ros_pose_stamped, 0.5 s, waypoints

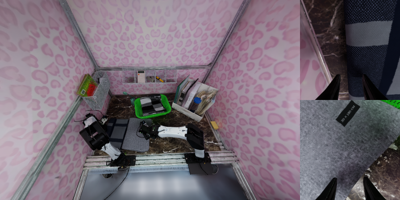R 199 99 63, 37 23 -90, 53 -85 0, 44. L 250 515 42, 9 -3 -100, -14 -99 1, 38. Camera -108 66 898, 64 0 -77, -3 -100 -2
right_pose: {position: {x: 0.1992, y: 0.0992, z: 0.0626}, orientation: {x: -0.937, y: -0.268, z: -0.214, w: 0.059}}
right_gripper: {position: 0.0440}
left_pose: {position: {x: 0.2503, y: 0.5150, z: 0.0421}, orientation: {x: 0.997, y: -0.070, z: 0.045, w: 0.011}}
left_gripper: {position: 0.0380}

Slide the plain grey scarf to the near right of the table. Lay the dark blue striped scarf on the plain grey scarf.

right_pose: {position: {x: 0.2001, y: 0.0994, z: 0.0457}, orientation: {x: -0.939, y: -0.274, z: -0.200, w: 0.054}}
right_gripper: {position: 0.0447}
left_pose: {position: {x: 0.2514, y: 0.5114, z: 0.0264}, orientation: {x: 0.996, y: -0.069, z: 0.042, w: 0.028}}
left_gripper: {position: 0.0383}
